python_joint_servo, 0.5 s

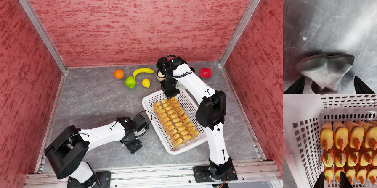R joints 27 128 125 -88 0 95, 383 -114 129, -1 -1 -100, -93 -36 1, 20. L joints -51 91 49 -44 0 2, 163 98 20, 4 -6 -100, -81 -59 0, 73. Camera -107 44 890, 56 -1 -83, -5 -100 -2
right.servo_j([0.465, 2.231, 2.189, -1.540, -0.006, 1.663])
right.gripper.move(0.020)
left.servo_j([-0.896, 1.588, 0.858, -0.765, 0.007, 0.040])
left.gripper.move(0.073)

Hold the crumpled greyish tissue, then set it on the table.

right.servo_j([0.465, 2.231, 2.190, -1.539, -0.006, 1.663])
right.gripper.move(0.019)
left.servo_j([-0.903, 1.603, 0.824, -0.692, 0.011, 0.043])
left.gripper.move(0.072)
